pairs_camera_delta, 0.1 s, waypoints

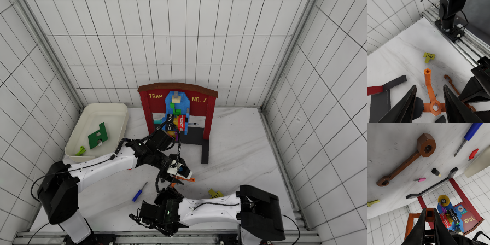R -53 272 783, -4 -22 97, -83 -54 -16, 12. L 2 216 770, 71 57 41, -46 82 -35, 50. Camera 880, 0 -64 -76

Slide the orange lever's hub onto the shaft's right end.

R: position x=+0 y=+1 z=-1 rotation rx=+0.3 ry=+0.1 rz=+0.0 grip=-12 | L: position x=+6 y=+0 z=+1 rotation rx=+0.2 ry=+0.1 rz=-0.5 grip=+1
